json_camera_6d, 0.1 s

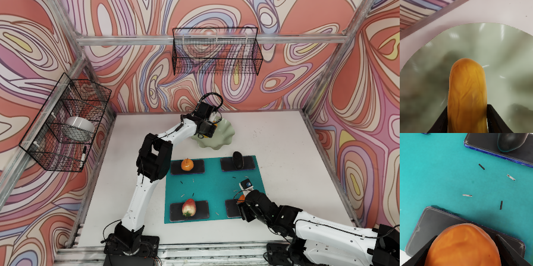R 188 286 844, -26 3 96, 90 -35 26, 67. L 49 -16 1058, 31 10 95, 85 41 -32, 41. Camera 888, -1 -62 -78
{"right": {"position": [0.188, 0.286, 0.844], "rotation": [-0.344, -0.936, -0.070, 0.901, -0.350, 0.257], "gripper": 0.067}, "left": {"position": [0.049, -0.016, 1.058], "rotation": [0.424, -0.905, -0.038, 0.852, 0.412, -0.323], "gripper": 0.041}}

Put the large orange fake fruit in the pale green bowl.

{"right": {"position": [0.189, 0.286, 0.840], "rotation": [-0.371, -0.927, -0.057, 0.889, -0.372, 0.267], "gripper": 0.048}, "left": {"position": [0.050, -0.005, 1.075], "rotation": [0.435, -0.900, -0.027, 0.843, 0.418, -0.339], "gripper": 0.055}}
